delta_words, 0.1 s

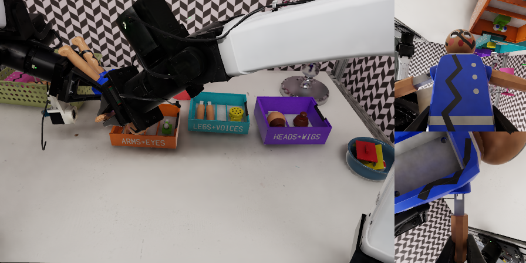R -150 308 395, -73 65 22, 50 72 -48, 14. L -171 304 484, 92 39 -2, -6 18 98, 60. Camera 480, 2 65 76, 100 -3 0

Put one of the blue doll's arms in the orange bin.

R left 7 up 12 near 12 ccw 3 tipleft 2 close 14 L left 1 away 4 tipaway 2 tipleft 1 close 41
